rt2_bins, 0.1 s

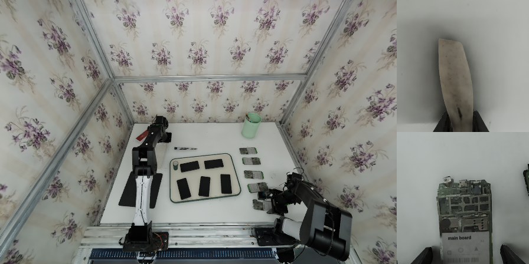R 139 -302 16, 6 37 -93, 99 -16 0, 67. L 595 271 16, 40 -3 -92, -9 -100 -1, 21. Camera -123 60 899, 67 -2 -75, -4 -100 -1

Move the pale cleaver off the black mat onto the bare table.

0 128 128 128 128 128 128 65 129 128 128 129 128 129 113
